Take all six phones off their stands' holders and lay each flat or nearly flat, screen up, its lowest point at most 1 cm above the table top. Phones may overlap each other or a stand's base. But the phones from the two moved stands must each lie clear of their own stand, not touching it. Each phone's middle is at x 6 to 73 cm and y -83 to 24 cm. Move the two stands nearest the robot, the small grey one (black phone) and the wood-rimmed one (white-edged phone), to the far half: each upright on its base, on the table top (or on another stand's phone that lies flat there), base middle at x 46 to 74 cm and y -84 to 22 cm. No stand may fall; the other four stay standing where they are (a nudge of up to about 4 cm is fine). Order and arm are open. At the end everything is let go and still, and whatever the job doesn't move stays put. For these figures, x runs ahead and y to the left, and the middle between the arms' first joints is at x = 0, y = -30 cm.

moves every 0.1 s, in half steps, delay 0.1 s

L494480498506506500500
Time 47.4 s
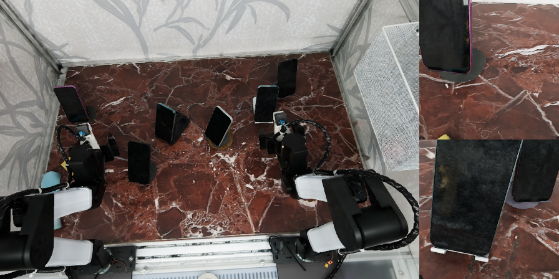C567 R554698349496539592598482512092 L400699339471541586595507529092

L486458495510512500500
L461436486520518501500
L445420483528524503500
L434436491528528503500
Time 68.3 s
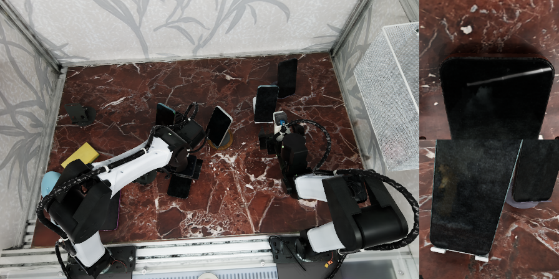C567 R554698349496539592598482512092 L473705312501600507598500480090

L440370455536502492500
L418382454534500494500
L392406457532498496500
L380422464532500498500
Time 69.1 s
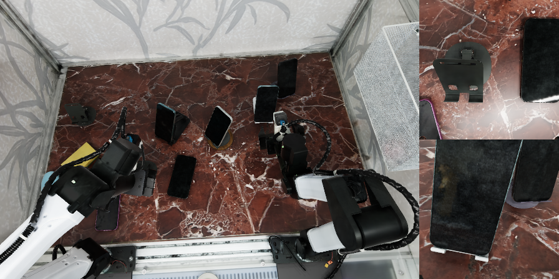C567 R554698349496539592598482512092 L442679299508592539599498484090

L476526533526510497500
L502520538522512495500
L518500537520512493500
L519494531518508493500
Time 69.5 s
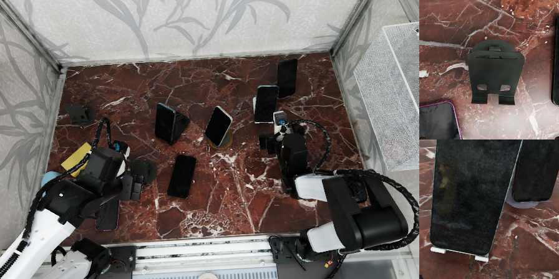C567 R554698349496539592598482512092 L437685300507590543598501482090

L515492525514506493500
L513494521512504495500
L511494517510504494500
L511496517510504494500
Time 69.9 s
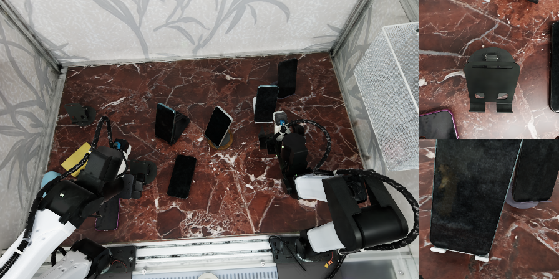C567 R554698349496539592598482512092 L438684301508589545598500482090

L509496514510504494500
L507494510508504496500
L504492508506502496500
L502492506
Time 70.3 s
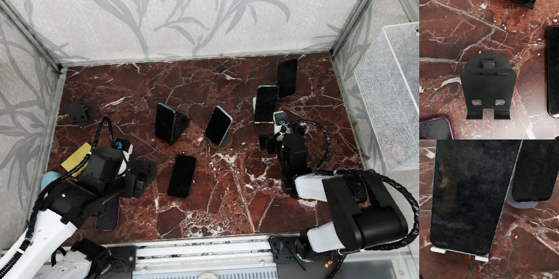C567 R554698349496539592598482512092 L439684303511587548598499480090

L500496502
hold
hold
hold
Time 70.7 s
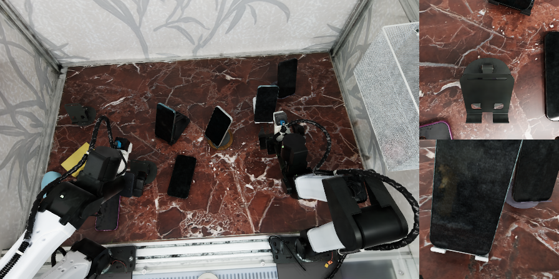C567 R554698349496539592598482512092 L439684303511586549598499480090

hold
L502516508
L503532518
L506558532498502500500
L510576545500504498500
L514568547
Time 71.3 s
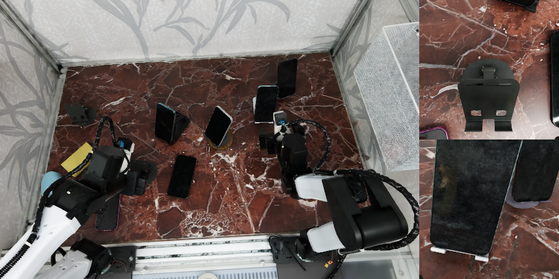C567 R554698349496539592598482512092 L439692306510588546598499480090

L518550547506504496500
L518526543508504494500
L514516537508502496500
L509514524506500498500
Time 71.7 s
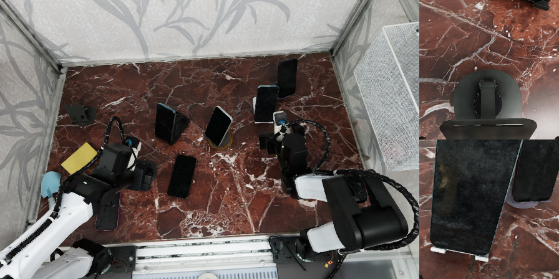C567 R554698349496539592598482512092 L440699311512587547598498478090

L507514516
L504512508
L502508504
L500506502
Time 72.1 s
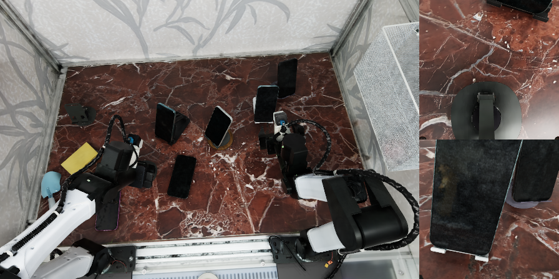C567 R554698349496539592598482512092 L441700313513586549598498478090

L500506500
L500508500
L500508500
L498506500
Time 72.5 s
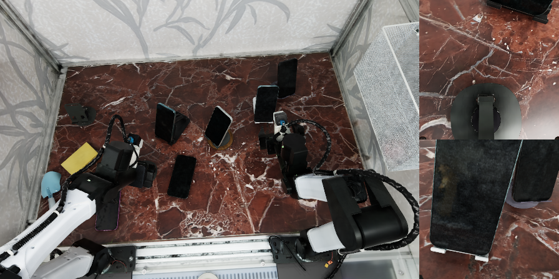C567 R554698349496539592598482512092 L441700313513586548598498478090

hold
hold
hold
L498500500500500500460
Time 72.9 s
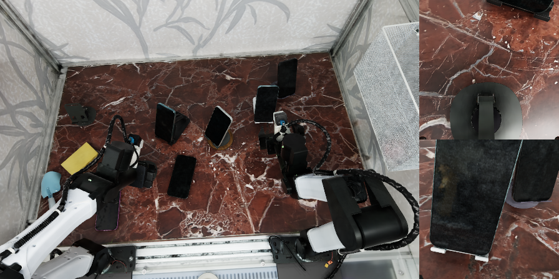C567 R554698349496539592598482512092 L441701313513587548598498478090

L498500500500500500460
L500500500500500500460
L500500500500500500460
L500500500500500500460
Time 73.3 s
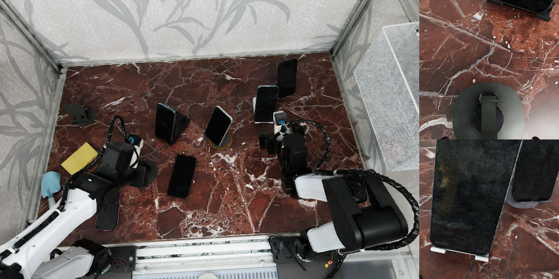C567 R554698349496539592598482512092 L441701313513587548598498478058

L500500500500500500460
L500488500
L500476500
L498456508
L495434518
L487418553
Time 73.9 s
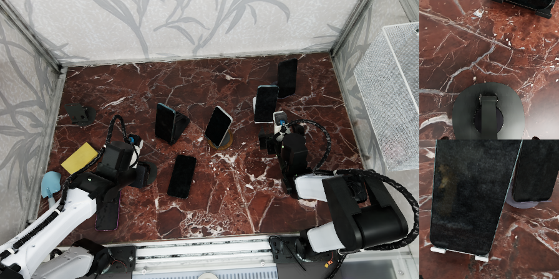C567 R554698349496539592598482512092 L440699313511588546598499479058

L482410585
L472428615
L470446627502504498490
L469464635502506498490
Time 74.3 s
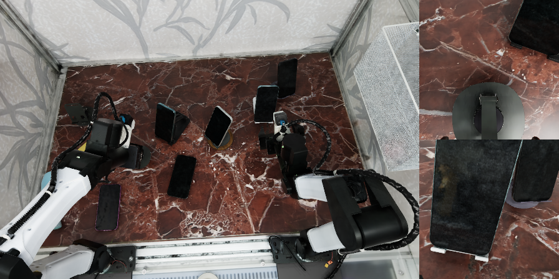C567 R554698349496539592598482512092 L434690329509588547598499483058

L471470639504508498490
L473480641504508498490
L473488641506508496490
L478498627506506496490
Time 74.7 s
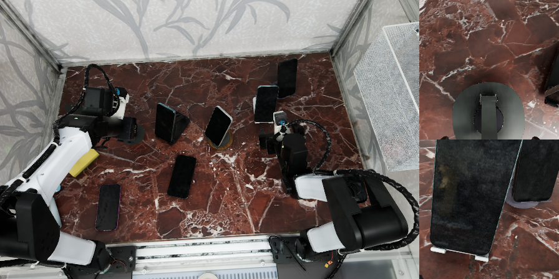C567 R554698349496539592598482512092 L428691351508589546599500483058

L481506611504506496490
L488510586504506496490
L494510572506506496490
L500508546506506496490
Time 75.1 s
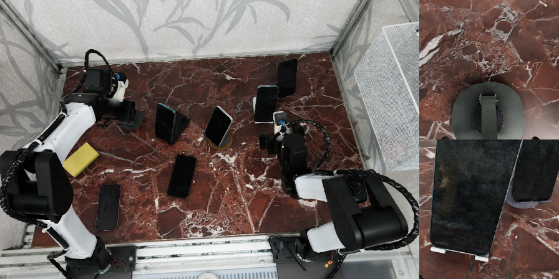C567 R554698349496539592598482512092 L424698364508590543598500482058

L502502538508504496490
L504492534510504496490
L505494528508502496490
L503494522506502496490
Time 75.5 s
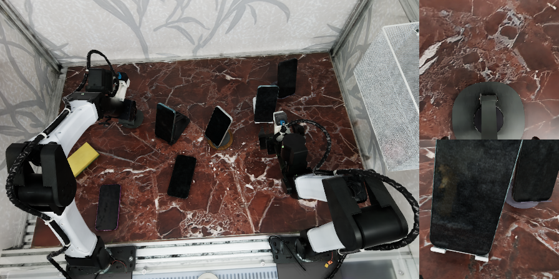C567 R554698349496539592598482512092 L424701367509589544598500481058

L503492518506502496490
L503492516504502496490
L503492514
L503492514
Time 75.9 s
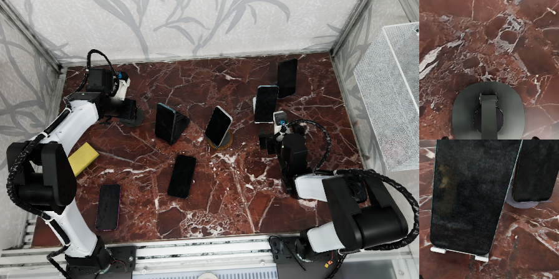C567 R554698349496539592598482512092 L424701368509589545598500481058

L503492514
L503492512
L502492510
L502492506
L502492504
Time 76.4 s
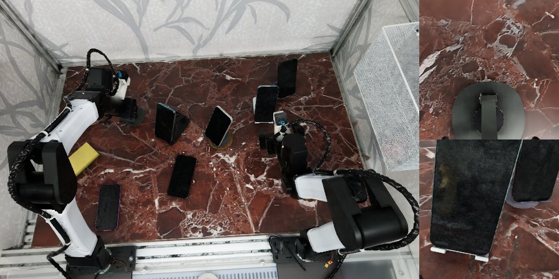C567 R554698349496539592598482512092 L424701369510589545598499480058

L500492504
L500492504
L500492504
L500492502
L500496500
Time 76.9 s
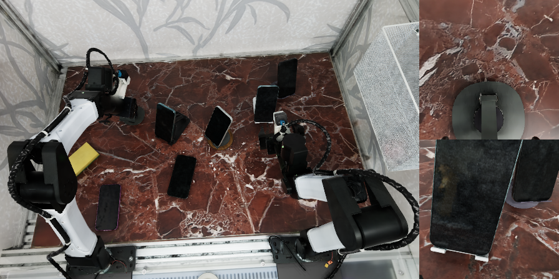C567 R554698349496539592598482512092 L424700369510588546598499480058

hold
hold
L500498500500500500534
L500496500500500500534
L500498500500500500529
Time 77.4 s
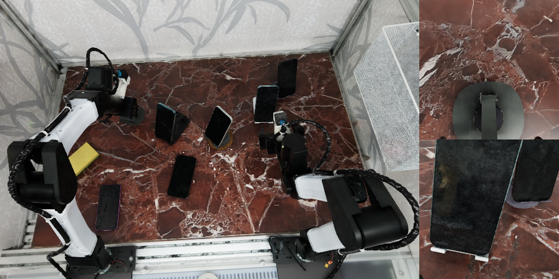C567 R554698349496539592598482512092 L424700370511588547598499480089

L500502496
L500504494
L498504494
L498504494
L498488490
L499470488500502500500
L507450472508510498500
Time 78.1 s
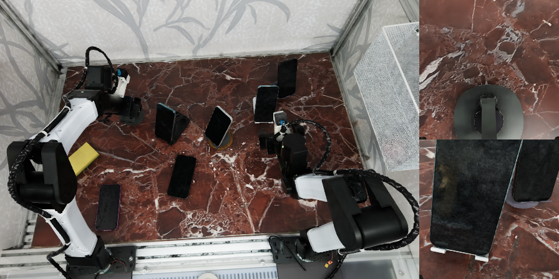C567 R554698349496539592598482512092 L424699370511588546598499480090

L518430461516518497500
L541420438526528493500
L564426429532534492500
L590442422537538490500
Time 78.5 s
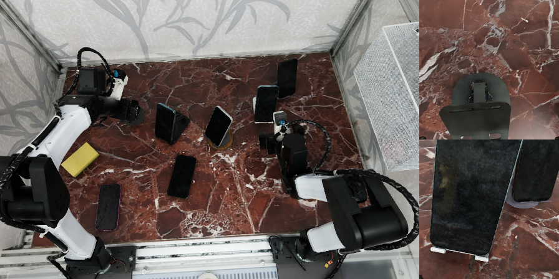C567 R554698349496539592598482512092 L427689361517583553596499471090

L610450421541540486500
L626456424541542484500
L630456426543540480500
L631458434543538478500
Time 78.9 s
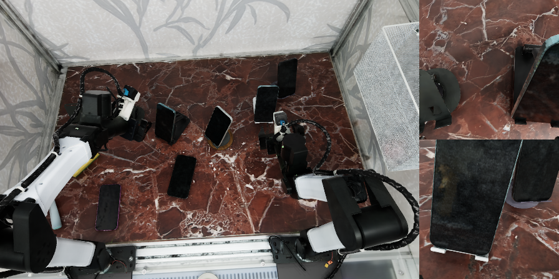C567 R554698349496539592598482512092 L444684346534573560588499452090

L635462437541536476500
L637466443539532474500
L639468447537530472500
L632470458535526472500
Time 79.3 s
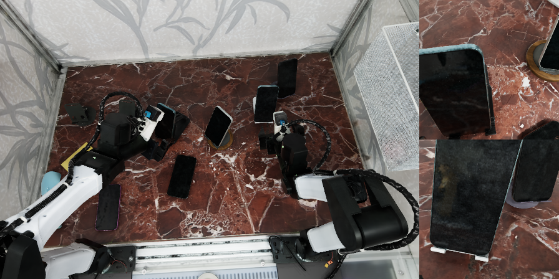C567 R554698349496539592598482512092 L466683333553559561575500434090

L622470470531524472500
L601472491527518473500
L586488504521514477500
L560500511515508483500
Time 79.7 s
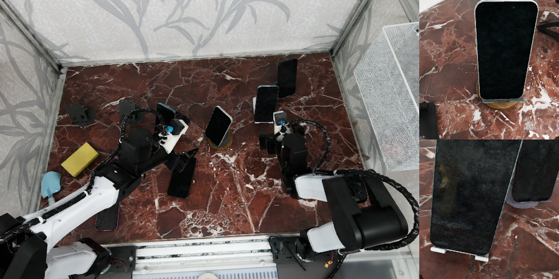C567 R554698349496539592598482512092 L483680329567545559565501424090

L543500514511504487500
L525490513508500490500
L516486509508500490500
L514484507506500492500
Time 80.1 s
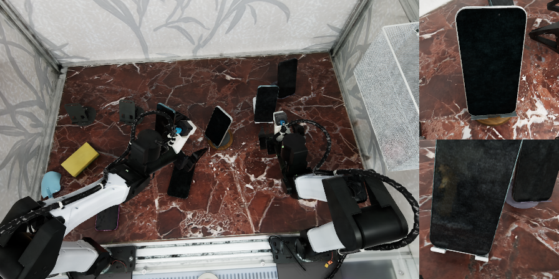C567 R554698349496539592598482512092 L487682330569542558564501423090

L512486505506500492500
L510490504504500494500
L510492502504500494500
L510494502
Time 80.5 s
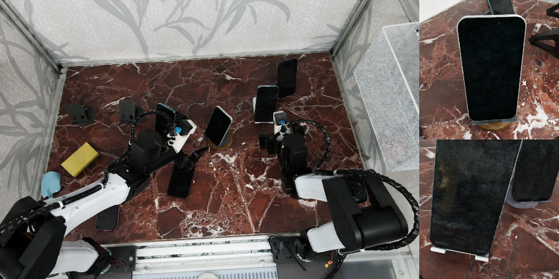C567 R554698349496539592598482512092 L488681331570540559564501423090

L506496500
hold
hold
hold
